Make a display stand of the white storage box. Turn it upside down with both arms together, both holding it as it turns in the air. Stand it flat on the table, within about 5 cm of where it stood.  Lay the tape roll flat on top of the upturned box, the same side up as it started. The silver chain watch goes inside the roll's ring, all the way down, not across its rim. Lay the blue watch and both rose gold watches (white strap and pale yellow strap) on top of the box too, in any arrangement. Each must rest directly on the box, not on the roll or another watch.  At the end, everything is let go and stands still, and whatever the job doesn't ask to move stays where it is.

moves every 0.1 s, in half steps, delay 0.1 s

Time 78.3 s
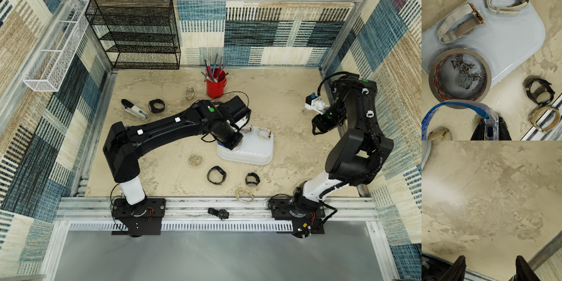C562 R603688362495600502587503550046 L522683349536592516568486428013

L581482526505478496490
L559490518504484499490
L552494515503484500490
L555490519502482503490
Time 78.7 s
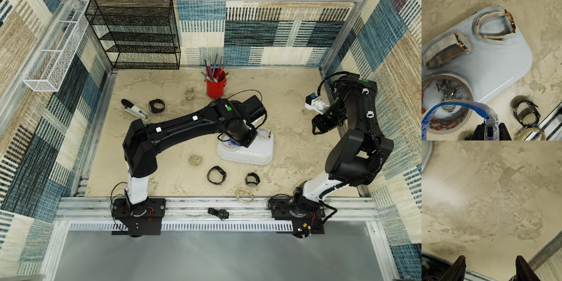C562 R603688362495600502586503550046 L534682352536591519572486433013

L569488520503480500490
L554494514504484502490
L532508508501484504490
L520512510502486506490
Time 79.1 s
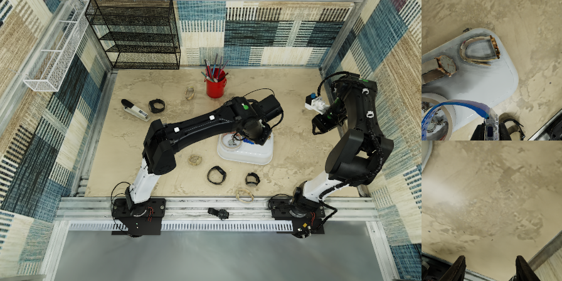C562 R603688362495600502586503550046 L544682353536591522576485437013

L520510513502486503490
L520510513504488502490
L516508511504490502490
L513504510504492502490
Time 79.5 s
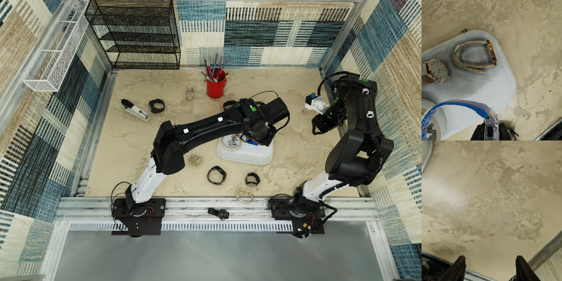C562 R603688362495600502586503550046 L547685353534591523579486441013

L513500510506494501490
L513500510506494501490
L513502510504494502490
L510502510504494502490
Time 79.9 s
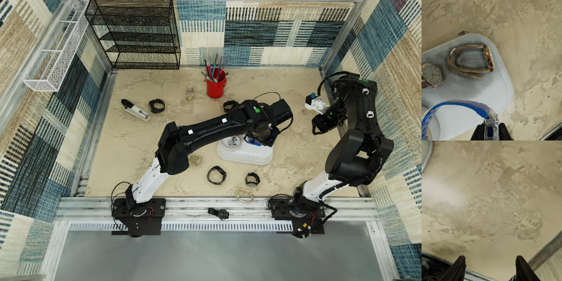C562 R603688362495600502586503550046 L550686354533591524580486442013

L503502508504494502490
L496498505504496502490
L498496507
L496496508
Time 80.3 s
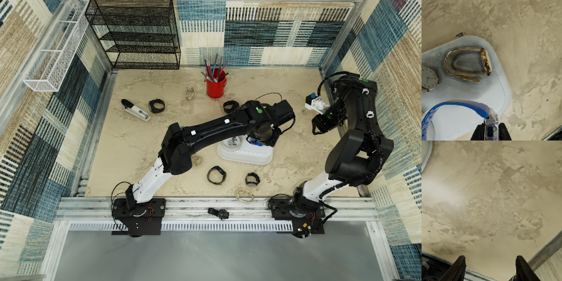C562 R603688362495600502586503550046 L551687354533591524581486443013

L496496508
L496496505
L498496504
L500496503
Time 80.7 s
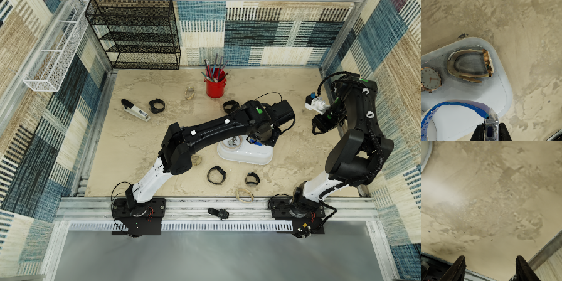C562 R603688362495600502586503550046 L550687355532591526581487443013

hold
hold
hold
hold
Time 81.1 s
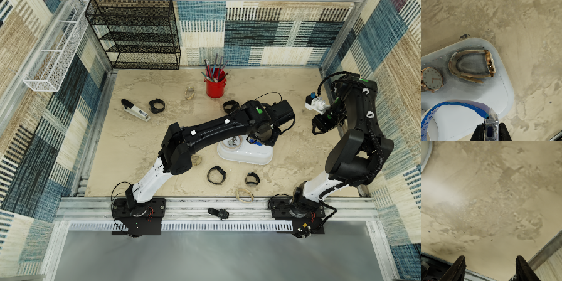C562 R603688362495600502586503550046 L550687355532591526582488444013

hold
hold
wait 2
L499524498
L497546500500498500490
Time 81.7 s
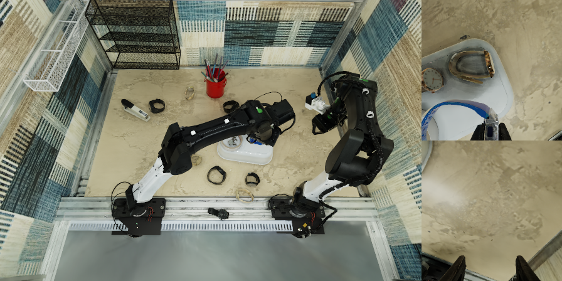C562 R603687362495600502586503550046 L550689355531591526582488444013

L496560498
L501546502502496496490
L510514507504496489490
L515496509506496485490
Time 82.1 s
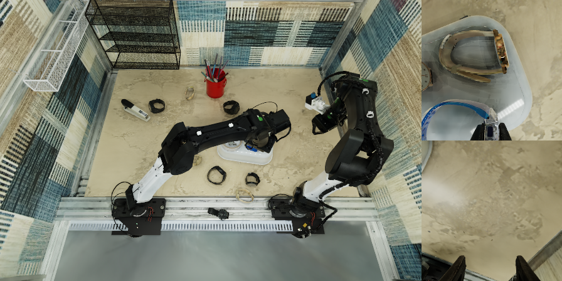C562 R603687362495600502586503550046 L549700354528593525583490445013

L508494504504496489490
L501494502502498493490
L497494500
L496494498
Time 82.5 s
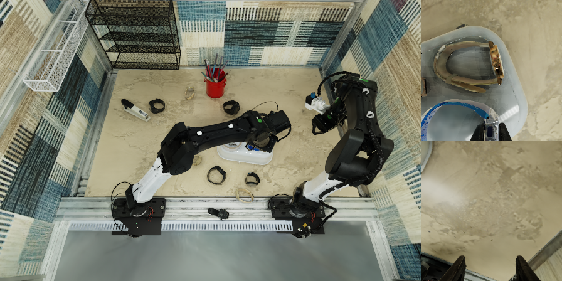C562 R603687362495600502586503550046 L551700355530591527583488446013

L495494496
L493494498
L493494498500500497518
L493494498500500500518
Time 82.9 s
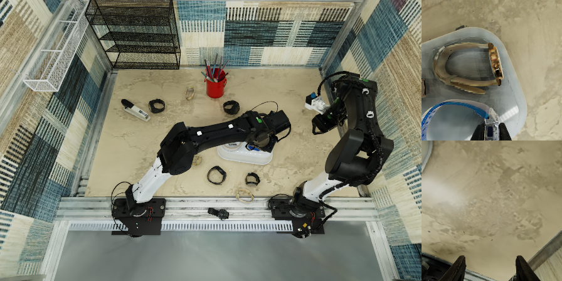C562 R603687362495600502586503550046 L550700355531591527583488446022

L495492496500500500515
L500486500
L499476498
L497470500
L493442498
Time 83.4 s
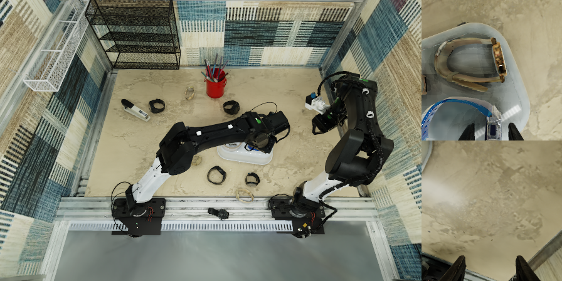C562 R603687362495600502586503550046 L549700355530592526583489446030

L492420499
L468398492502508496500
L440392481500516497500
L414428473500526500500
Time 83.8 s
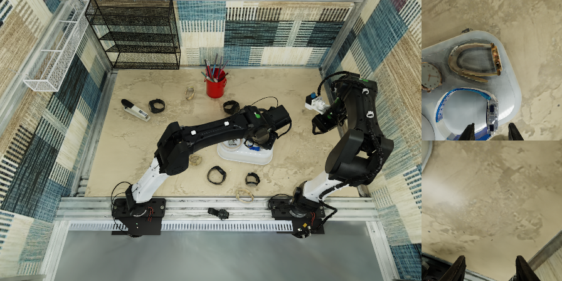C562 R603687362495600502586503550046 L546687353532591527582487444030

L407468471498534501500
L411508475498538504500
L430524481498542501500
L445522481498544497500
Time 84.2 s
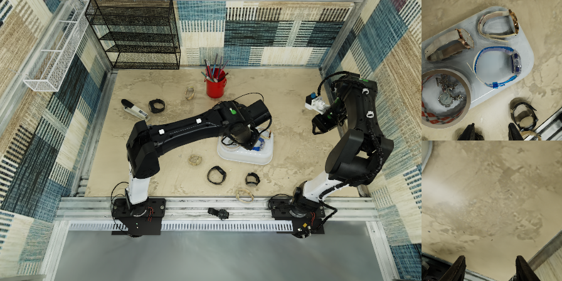C562 R603687362495600502586503550046 L528684348533592521574489433030

L457510483500542493500
L474500489501534492500
L483496491503530490500
L488500491501528492500
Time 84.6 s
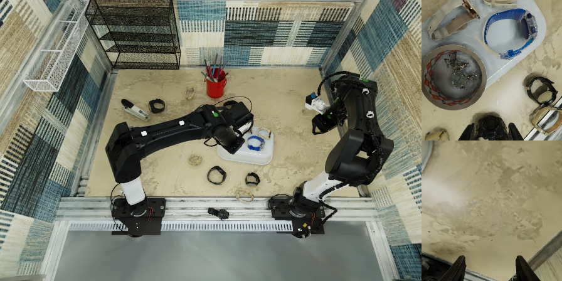C562 R603687362495600502586503550046 L519685346536592516562489422030

L487506493499526496500
L491504495499522496500
L494504495498520494500
L492504493498518494500
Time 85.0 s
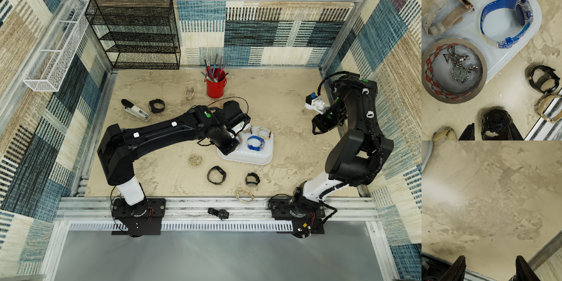C562 R603687362495600502586503550046 L516686345537592513555489418030

L494502495498518494500
L495500496499516496500
L498500497499514496500
L500502497499512496500
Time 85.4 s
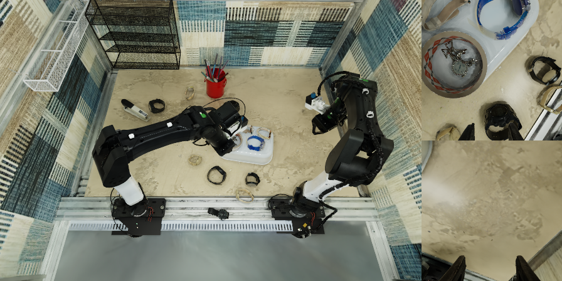C562 R603687362495600502586503550046 L514686344538592511551489415030

L503502498496510495500
L507502500496508495500
L508502501496506495500
L508502501499504496500
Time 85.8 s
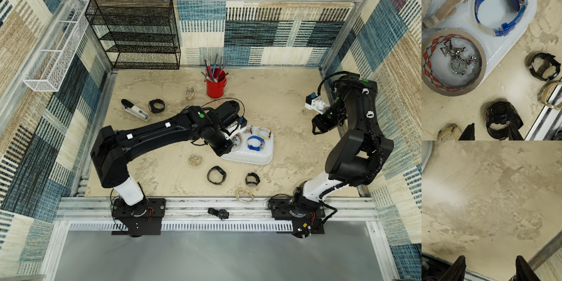C562 R603687362495600502586503550046 L513686344539592510549489414030

L508502501499504496500
L507502500
L506502501
hold
